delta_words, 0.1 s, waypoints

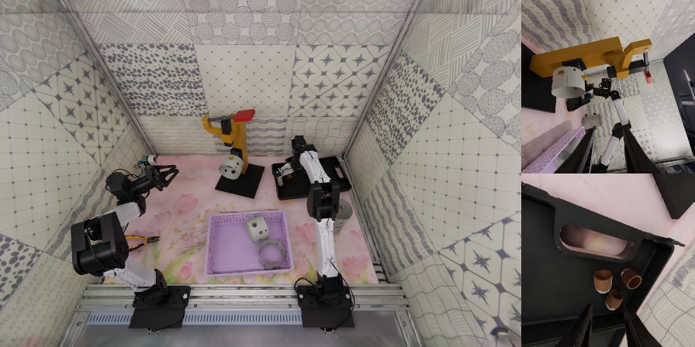R 167 818 676, -11 94 32, -43 -33 84, 35. L -345 615 517, 82 -7 56, 5 -98 -19, 32. Camera 895, 0 78 63, 100 -1 0

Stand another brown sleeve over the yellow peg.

R left 3 down 32 away 8 tipnear 2 open 1 L right 0 tipaway 0 close 1
